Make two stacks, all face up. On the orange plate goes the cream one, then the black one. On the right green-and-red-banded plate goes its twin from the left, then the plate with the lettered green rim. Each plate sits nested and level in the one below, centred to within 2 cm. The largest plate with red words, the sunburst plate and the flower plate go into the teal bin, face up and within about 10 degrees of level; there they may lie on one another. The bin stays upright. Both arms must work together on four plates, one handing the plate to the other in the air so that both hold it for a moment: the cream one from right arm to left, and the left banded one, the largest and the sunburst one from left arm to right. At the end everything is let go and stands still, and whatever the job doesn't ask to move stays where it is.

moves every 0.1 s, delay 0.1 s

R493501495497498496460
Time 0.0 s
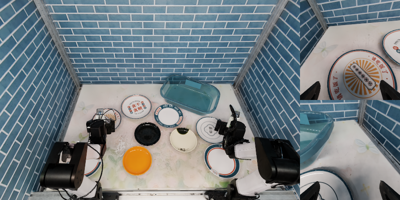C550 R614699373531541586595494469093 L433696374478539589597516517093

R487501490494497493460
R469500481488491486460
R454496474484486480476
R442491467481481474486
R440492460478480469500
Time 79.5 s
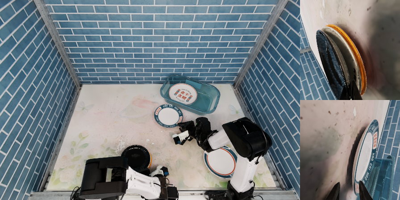C550 R546715376446552567469414541029 L490711311470565570522576439005

R488495517501501502500 L504499502501500497496
R490500513499500501500 L504499502501500497496
R493503506 L503499502
R495501504 L502499502
R497501502 L501498501
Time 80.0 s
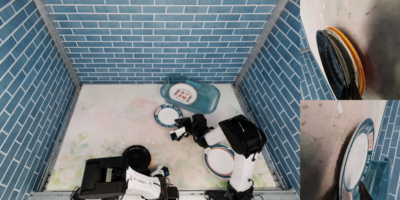C550 R543714381446550568469413539029 L490711311471565570523576439005

R498500503 L501498501
R498500503 L501498501
R498500502 L501498501
hold
hold
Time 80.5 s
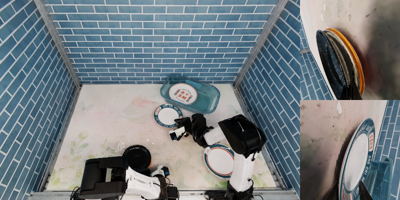C550 R542714381446550567469414540029 L491711311472565571524576439005

hold
hold
hold
R500499500501500500471 L499500500500499501514
R500499500501500500471 L499500499500499501506
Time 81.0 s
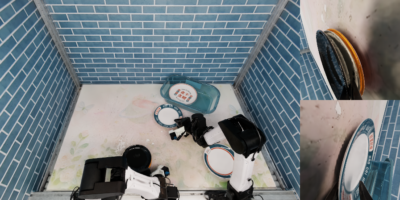C550 R542715381446551567470414541020 L491711311473565571525576439005

R500498501501500500489 L501496492499499501500
R500496502502500501495 L503492485498498501500
R497483500504501502495 L505487478497497501500
R493471497506501503495 L506484472497496501500
R489456484504505504495 L504481469496496503500
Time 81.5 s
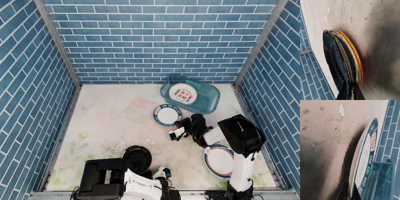C550 R542715380446552567469414542005 L493707308473565572524576440011

R486442471503508505495 L501480467496495505500
R496441459497519507495 L498475475495496504500
R510452454491530507495 L495471484495497503500
R532475451485541505495 L488467513495500502500
R547493451482548503495 L486462536496504500500
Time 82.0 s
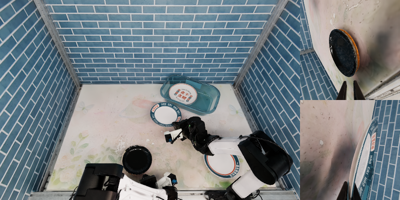C550 R536696366452549573481413546005 L497697301475566571524575438011

R558504453485551499495 L480464559498506498500
R562506455489552496495 L477471570501510499500
R565507458494549491495 L476475572504512499500
R565504461497546488495 L479473573507513499500
R562497467501541485495 L481475562507513501500
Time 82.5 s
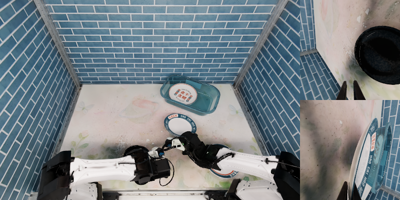C550 R548696346492564577507423564005 L483683324479568570529573438011

R559492469504537483495 L483477551507512503500
R558491471505532482495 L487487532503511506500
R558490470505529480495 L488495518499509508500
R558484470507527481495 L499500509498507505500
R556479471508525481495 L506502506498506501500
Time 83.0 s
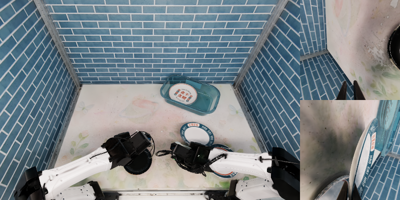C550 R561697333529564571520424561005 L470676339477563574519577440011

R556476470508525481495 L511502505499504498500
R558475468507525480495 L511502505500503496500
R558471466509525479495 L511502505500502495500
R559469465509525479495 L511502505500502495500
R550475467509524484495 L510502504500501495500
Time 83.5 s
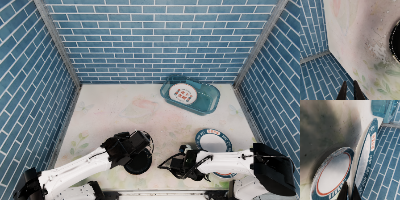C550 R574695322556556561529418549005 L470677339478563574514577438011

R542482471509522489495 L509502503500501496500
R526496478507518498495 L506502502
R514506483506515505495 L503501501
R512503489503509502495
R514498493501505496495
